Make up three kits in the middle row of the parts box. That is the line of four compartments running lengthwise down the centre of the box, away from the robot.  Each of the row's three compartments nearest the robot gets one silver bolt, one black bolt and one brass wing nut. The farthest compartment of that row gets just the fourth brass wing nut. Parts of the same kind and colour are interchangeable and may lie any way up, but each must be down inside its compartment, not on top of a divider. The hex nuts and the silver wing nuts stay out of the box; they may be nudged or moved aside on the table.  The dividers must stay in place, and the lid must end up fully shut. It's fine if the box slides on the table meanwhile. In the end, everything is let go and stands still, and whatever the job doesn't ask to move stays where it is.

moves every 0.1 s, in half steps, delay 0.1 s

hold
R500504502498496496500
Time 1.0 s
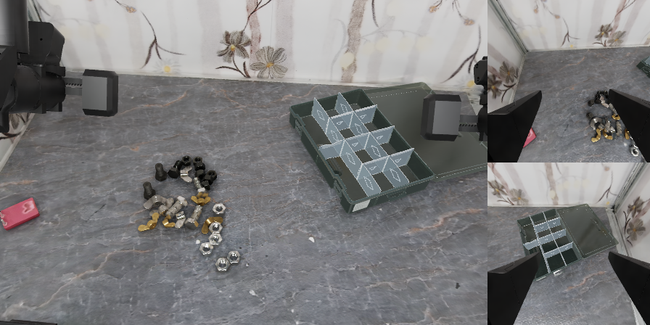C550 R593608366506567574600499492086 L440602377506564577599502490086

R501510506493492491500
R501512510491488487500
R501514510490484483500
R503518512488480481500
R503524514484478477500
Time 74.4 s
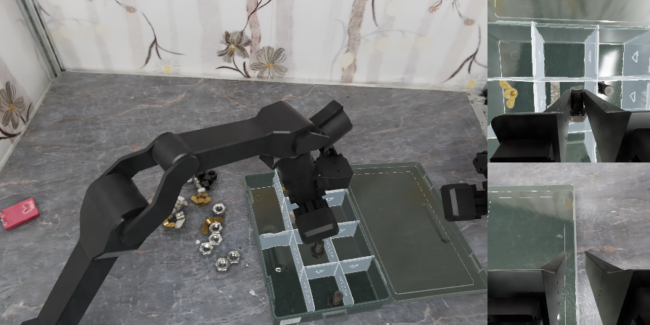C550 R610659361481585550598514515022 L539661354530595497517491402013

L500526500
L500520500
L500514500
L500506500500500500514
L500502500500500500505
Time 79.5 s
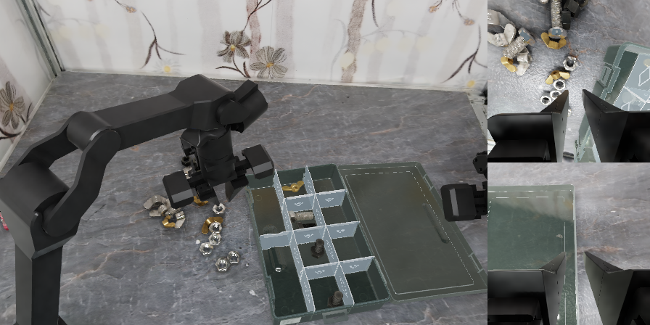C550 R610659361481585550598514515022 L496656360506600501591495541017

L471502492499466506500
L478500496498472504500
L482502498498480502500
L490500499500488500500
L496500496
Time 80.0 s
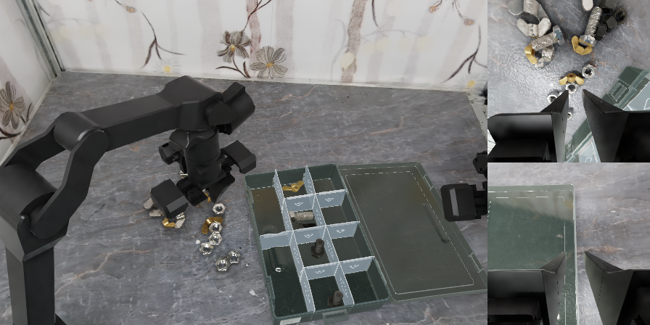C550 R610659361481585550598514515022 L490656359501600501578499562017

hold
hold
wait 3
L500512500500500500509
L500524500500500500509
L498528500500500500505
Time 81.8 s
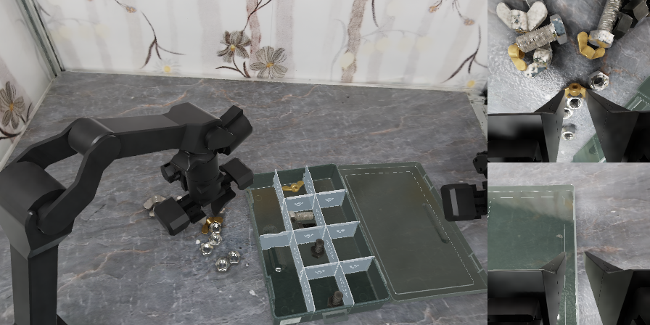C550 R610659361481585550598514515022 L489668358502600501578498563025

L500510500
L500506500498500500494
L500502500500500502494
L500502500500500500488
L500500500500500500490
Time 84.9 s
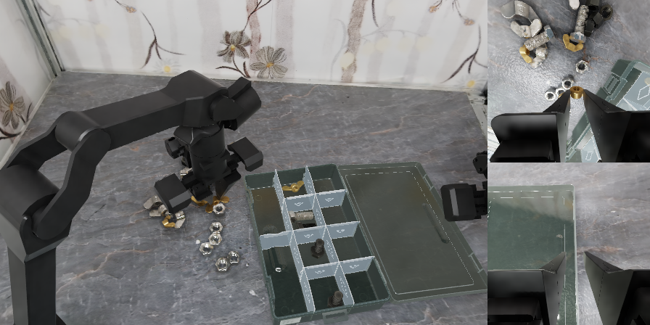C550 R610659361481585550598514515022 L494653359503600503585496552013

L579494511513564493500
L589492506516568495500
L595490502516572495500
L596490498518574494500
L594492492518570496500
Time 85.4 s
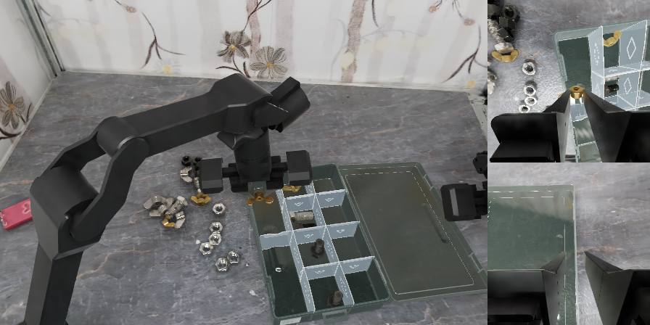C550 R610659361481585550598514515022 L516652361512599510599488496013

L587492488518566496500
L579492485516560497500
L565494484514550497500
L549496488512536497500
L529498491506522499500
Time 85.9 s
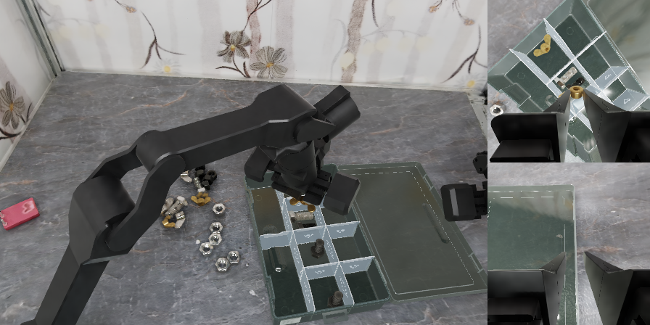C550 R610659361481585550598514515022 L536650357523596514582489443013

L510498499502508500500
hold
hold
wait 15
L500510502
L500520502
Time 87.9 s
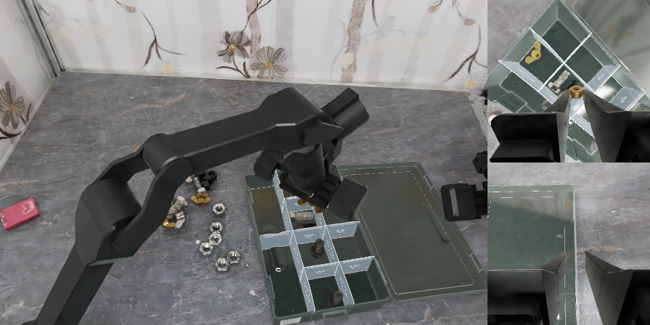C550 R610659361481585550598514515022 L538651357523596514580490440013

L502526504
L500528502
L500526502
L500528500
L500528500
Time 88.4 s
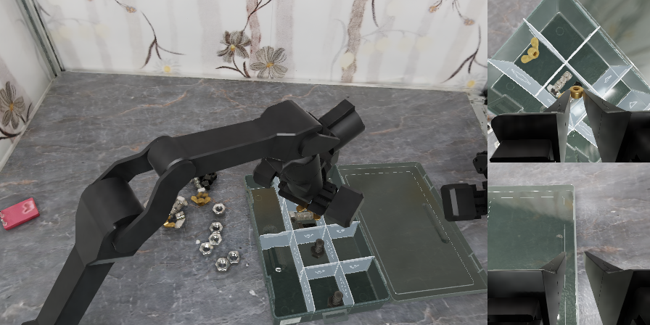C550 R610659361481585550598514515022 L537657357523596514580490441013

L500528500
L500526502
L500524500
L502516500
L500512502
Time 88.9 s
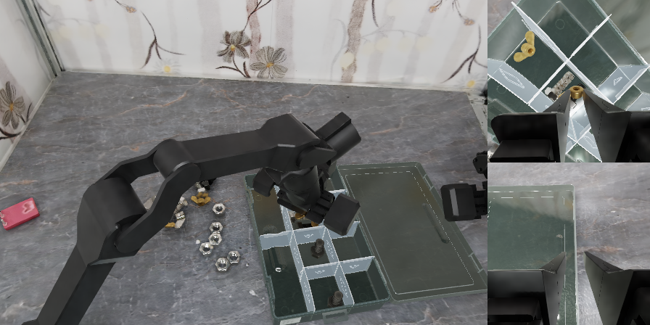C550 R610659361481585550598514515022 L537663357523596514580490441013

L500506502500500500514
L500504498500500500505
hold
L500502498500500502493
L498500500500500502507
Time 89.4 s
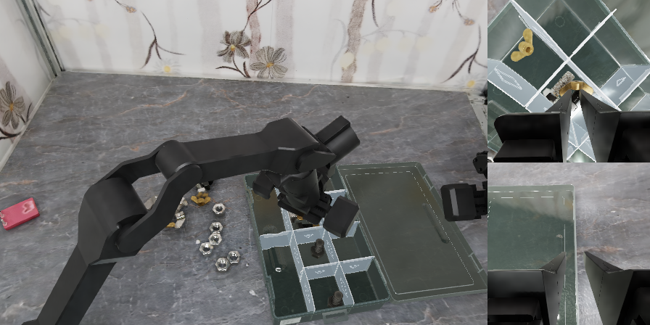C550 R610659361481585550598514515022 L538664357523596514580490441015

hold
hold
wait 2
L500490500
L500480500
L500474498
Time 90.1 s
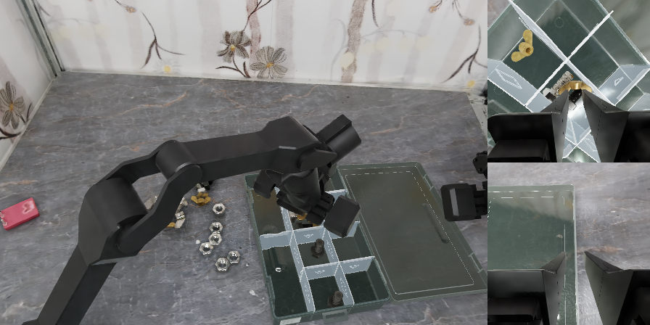C550 R610659361481585550598514515022 L538662357523596514580490441017

L500470502
L502468500
L500468500
L498468500
L500480500
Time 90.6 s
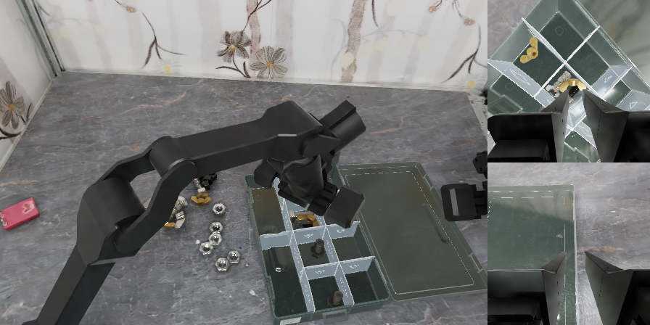C550 R610659361481585550598514515022 L538656357523596514580490441017

L500492500
hold
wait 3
L477502512498492502500
L415506542491468507500
L343510568481440514500
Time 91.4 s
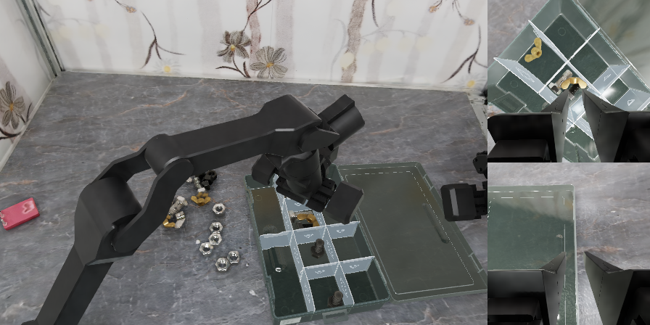C550 R610659361481585550598514515022 L534654358521597514582490444017

L291514568473420518500
L283512545472418519500
L313508518475428514500
L380506502485452509500
L450502498494480505500
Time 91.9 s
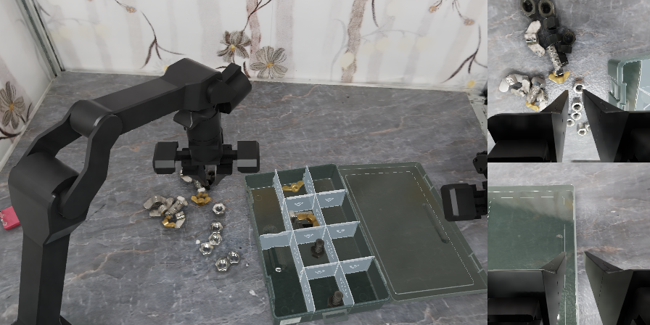C550 R610659361481585550598514515022 L488656371502600501600498504017

L494500499
hold
hold
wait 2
L500512500500500500506
L498524500500500500506
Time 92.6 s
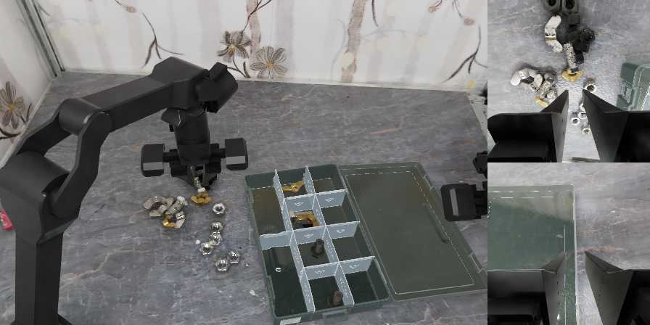C550 R610659361481585550598514515022 L485656371501600500600499509018

L498528500
L500530498
L500530498
L500524498
L500520498
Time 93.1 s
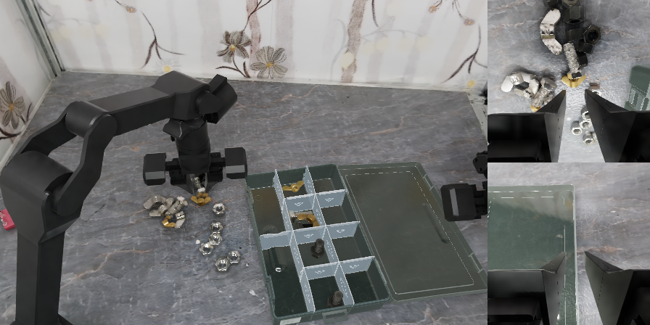C550 R610659361481585550598514515022 L484663371501600500600499509023

L498520500
L500522498
L500524498
L500522498
L500520500
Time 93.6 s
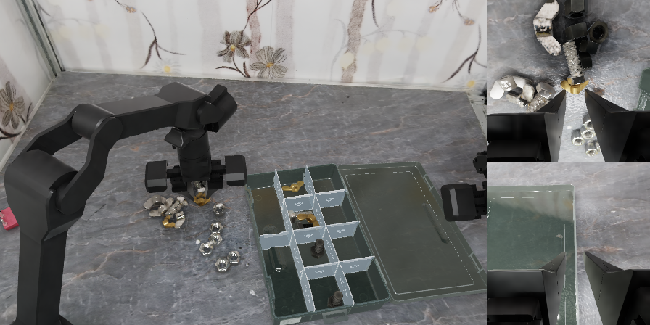C550 R610659361481585550598514515022 L484668370501600500600499509023

L500514500
L500508500
L500504498498500500494
L500502498498500500494
L500502498500500500489
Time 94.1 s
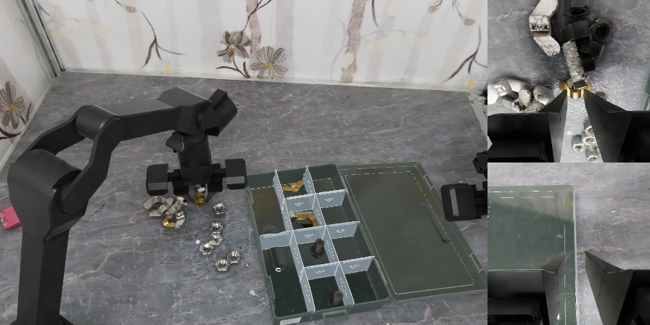C550 R610659361481585550598514515022 L484670371501600500600499509017

L500502498500500500491
L500502498500500500492
L502502500500502500493
L500502498498502502495
L500502500500500500495
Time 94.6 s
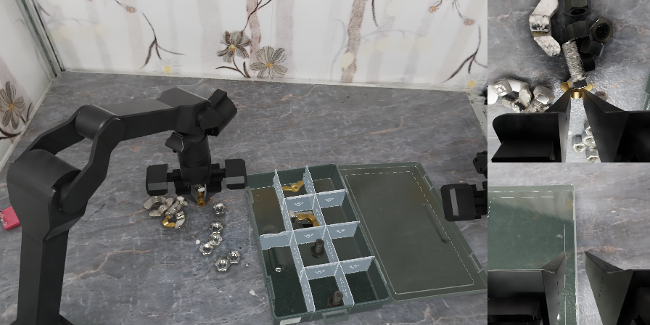C550 R610659361481585550598514515022 L484670371501600500600498509011

L500490498500500500504
L496480498
L498472500
L500466502
L502466502
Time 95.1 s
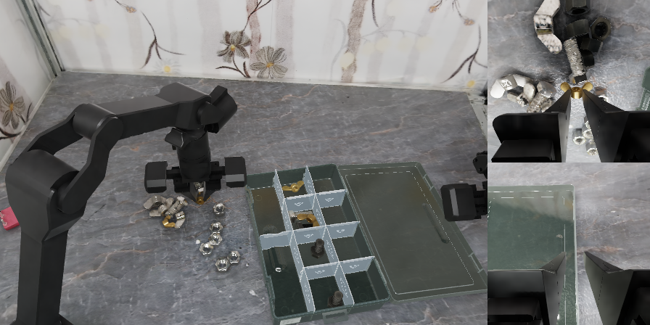C550 R610659361481585550598514515022 L484667370501600499600499509011

L502470502
L502468502
L502466502
L500466502
L502466502
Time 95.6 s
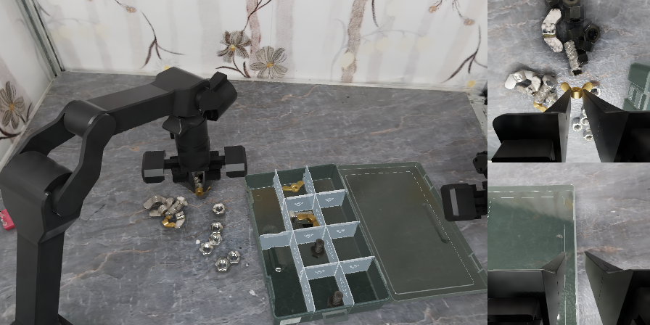C550 R610659361481585550598514515022 L484659370501600499600499509011

L498468500
L500474502
L502486502
L500494502
hold
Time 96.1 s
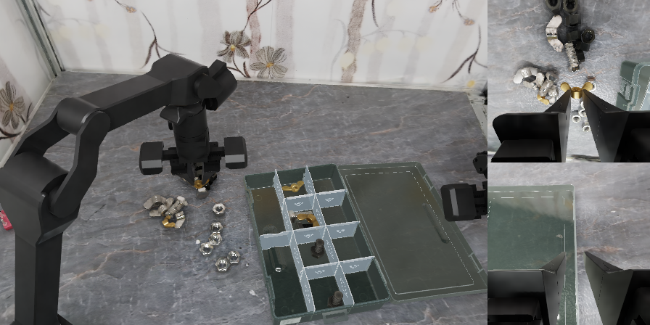C550 R610659361481585550598514515022 L484655370501600499600499509011

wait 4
L512498497
L541498486
L578494473500498498500
L612494454500496498500
L635492432502494498500
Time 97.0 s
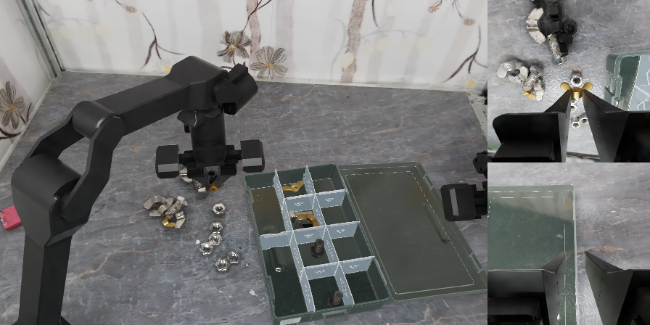C550 R610659361481585550598514515022 L495654367501600500600499509011

L645490409502494498500
L643492391500494498500
L632494380500494498500
L616496375500494498500
L590496384
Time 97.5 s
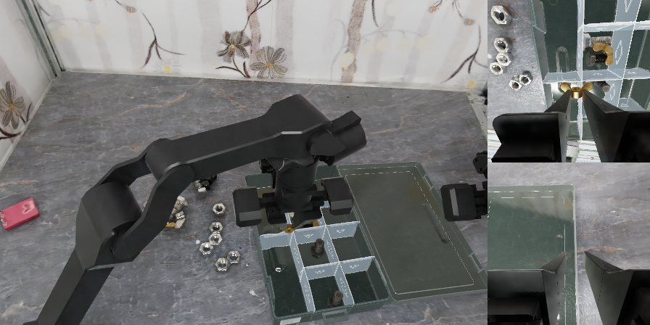C550 R610659361481585550598514515022 L529653341502600501599497514011

L564498406500496498500
L535498445
L514500479
hold
hold
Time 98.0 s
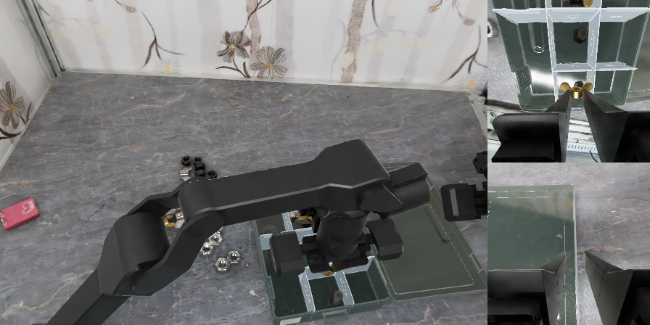C550 R610659361481585550598514515022 L540652324503600501599496516011

hold
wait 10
L500510502
L500522504
L502518502
L500520502
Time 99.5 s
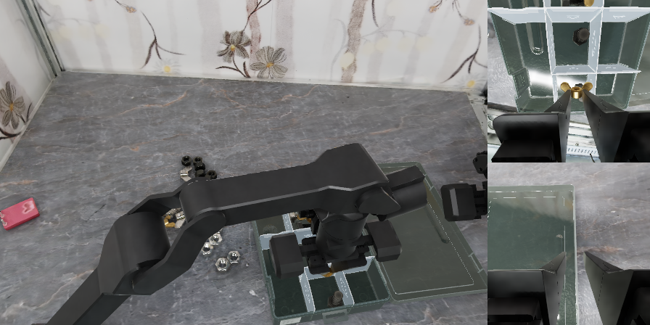C550 R610659361481585550598513515022 L541655324503600501599496516011

L500526500
L500530502
L500528500
L500530500
L500532498
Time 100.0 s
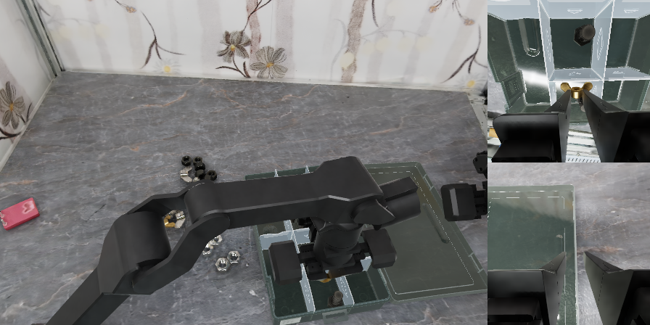C550 R610659361481585550598513515022 L540661325503600501599496516011

L502530500
L502528500
L500520500
L498514500
L500506500498500500514
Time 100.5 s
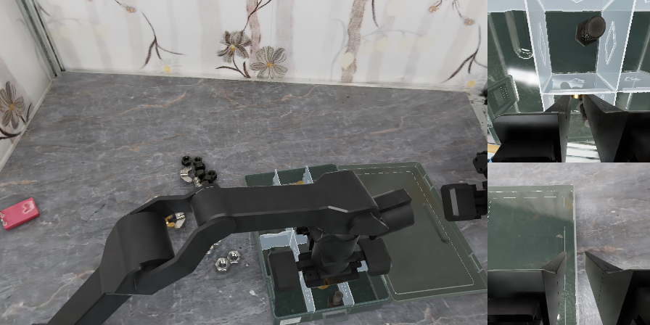C550 R610659361481585550598514515022 L540667325503600501599496516011

L500502500498500500505
hold
L500500500500500500493
L500500498500500500507
hold
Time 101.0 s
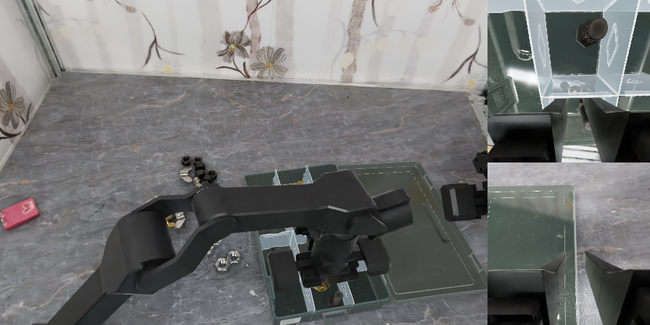C550 R610659361481585550598514515022 L540668325503600501599497516017

hold
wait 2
L500494500
L500484500
L500476500
L500472498
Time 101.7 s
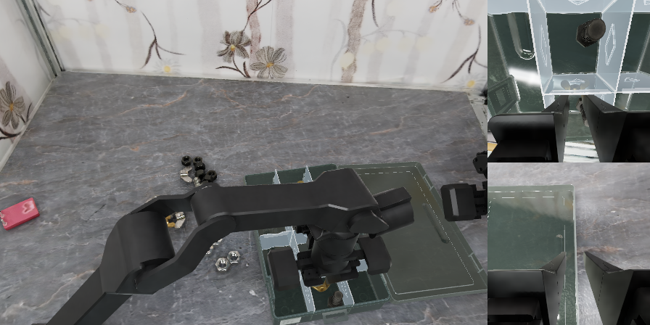C550 R610659361481585550598514515022 L540666325503600501599497516015

L502472500
L502470500
L500470500
L500472498
L500470500
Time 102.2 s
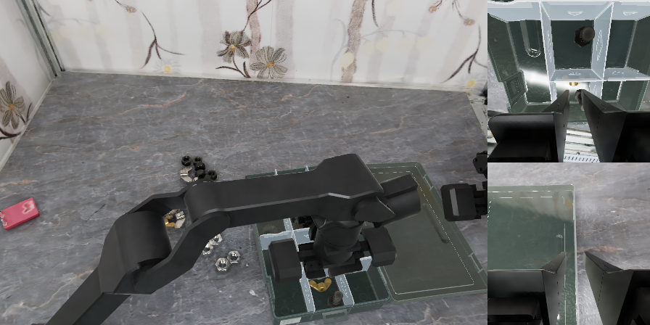C550 R610659361481585550598514515022 L540659325503600501599497516015

L500472500
L502484500
L502494500
hold
hold
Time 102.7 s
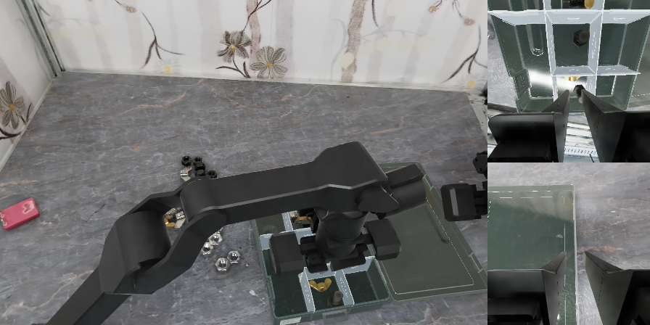C550 R610659361481585550598514515022 L540654325503600501599497516015

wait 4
L498500504
L491500515500504500500
L481500530502508502500
L470500545502512502500
L461502554500514502500
L451502564500516502500
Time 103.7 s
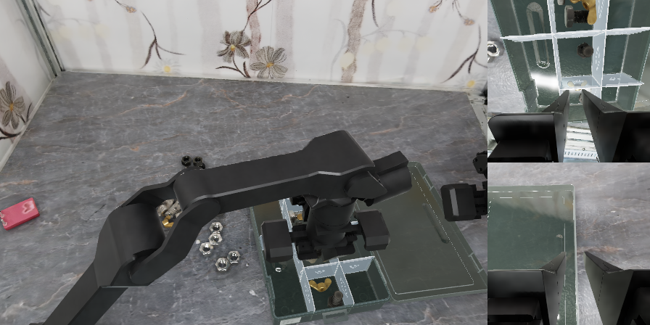C550 R610659361481585550598514515022 L536655331503600500599497510015

L444500569502520500500
L432500574502522500500
L424502575502524502500
L416504574500526502500
L412504570500526502500
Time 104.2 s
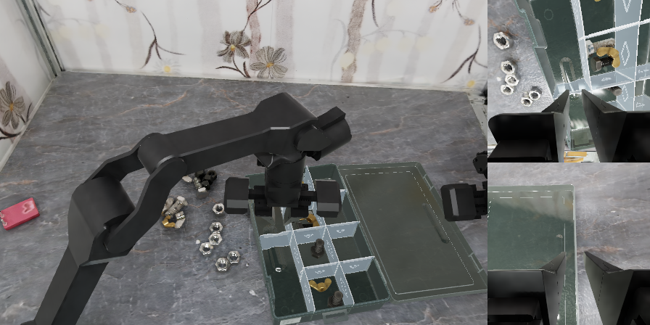C550 R610659361481585550598514515022 L520655349502600500600498492015

L407504564500526502500
L405504559500526502500
L404504551500526502500
L407504542500526502500
L413504534500524502500
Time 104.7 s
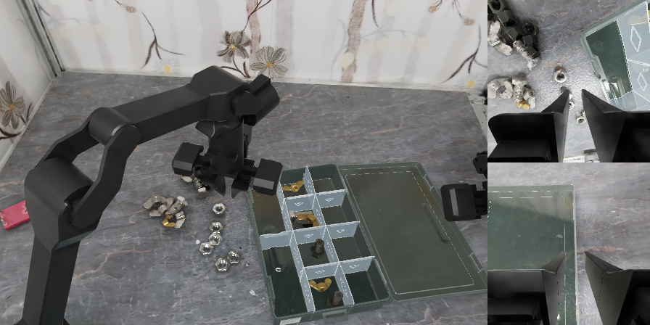C550 R610659361481585550598514515022 L497656365501600500595499470015

L418504525500522502500
L426506521500518502500
L435504516500516500500
L447504509500514500500
L462502505500510500500
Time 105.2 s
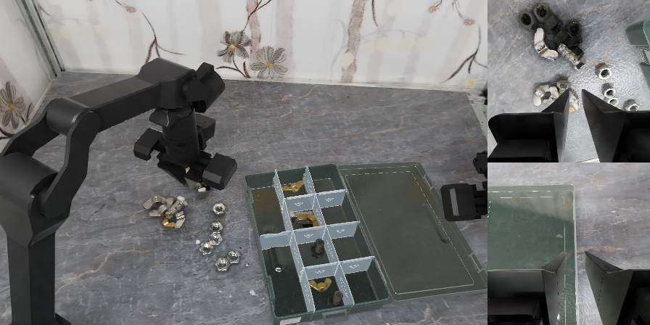C550 R610659361481585550598514515022 L478657371501600499589499455015

L480502502500506500500
L492500501
hold
hold
hold
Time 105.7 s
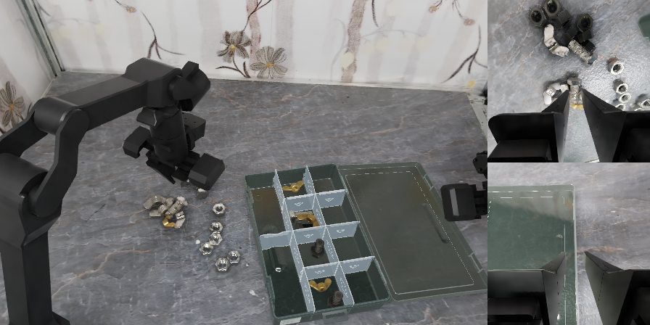C550 R610659361481585550598514515022 L475657371501600499588499452015

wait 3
L500512500500500500524
L502524502500500500524
L502530500500500500512
L500530500
L500518500
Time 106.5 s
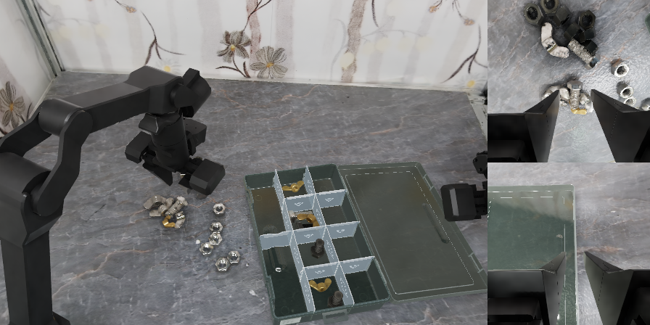C550 R610659361481585550598514515022 L475661371501600499587499452039

L500518500
L500522500
L500526498
L500526498
L502522500
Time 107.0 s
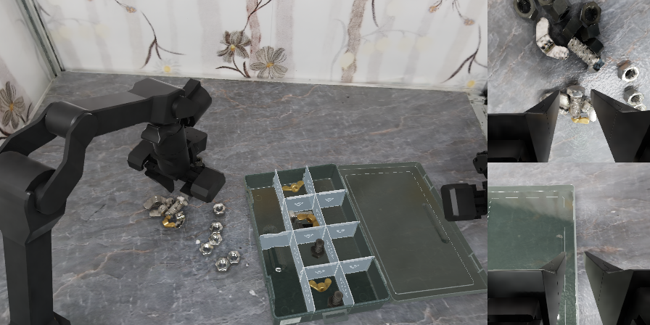C550 R610659361481585550598513515022 L475667371501600500587499452038

L500522502
L500518500
L500510500
L500506500500500502494
L500502500500500502494
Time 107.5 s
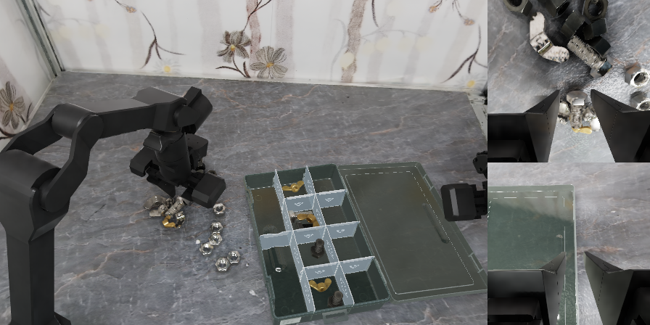C550 R610659361481585550598514515022 L475671371501600500587499451035

L502500500498500500488
L500502500498498500488
L500500502500500500488
L498502500500500500488
L500500500500500500488
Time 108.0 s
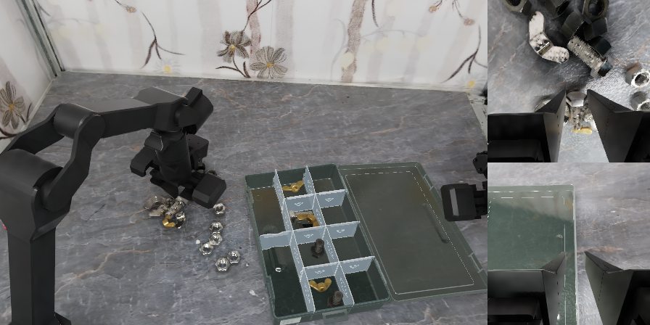C550 R610659361481585550598514515022 L475671371501600499587499451023

L500500498500500500488
L500500500500500500494
L500500500500500500494
L500490500500500500494
L500478500500500500504
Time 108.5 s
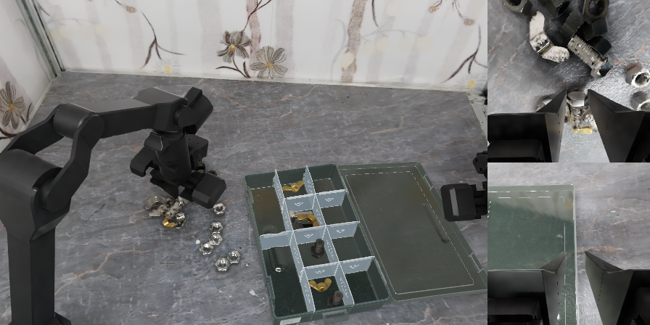C550 R610659361481585550598514515022 L475671371501600499587499451023

L500472500
L500470500
L500468500
L502474502
L502474500
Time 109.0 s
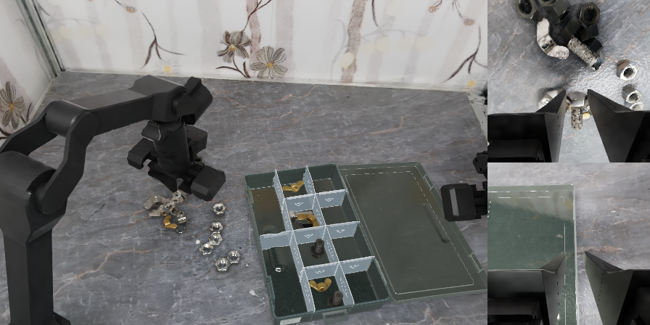C550 R610659361481585550598514515022 L475663371500600499587499451023

L500472500
L500466500
L500468500
L500468502
L500480500
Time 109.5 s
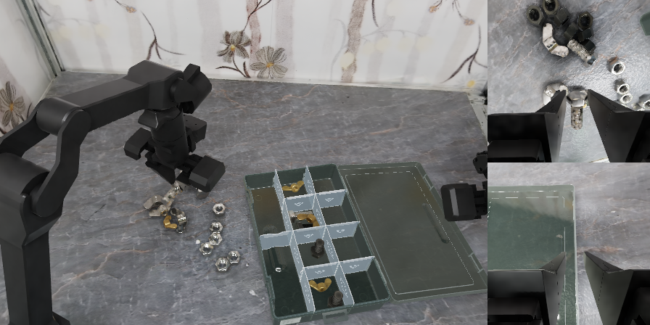C550 R610659361481585550598513515022 L475657371500600499587499451023

L500490502
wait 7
L506500499500504500500
L518500498500512498500
L536496495502526496500
L553496491501540494500
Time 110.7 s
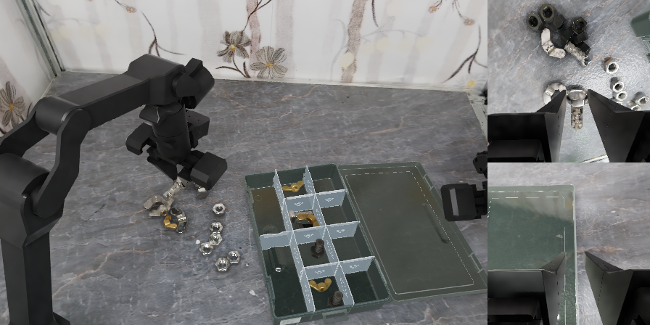C550 R610659361481585550598513515022 L477655371501600499585499447023

L571496488501554494500
L583496483503562492500
L594494474503570492500
L599492465503576492500
L605492459505580490500
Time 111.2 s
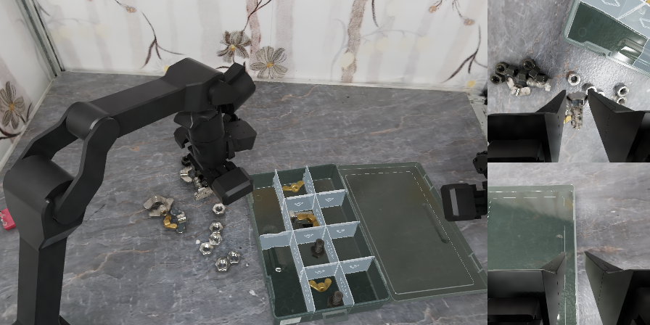C550 R610659361481585550598514515022 L497654366508600499547496412023

L604492451505582490500
L605492443505584490500
L601492437507582487500
L594492432507578487500
L584494432507574487500
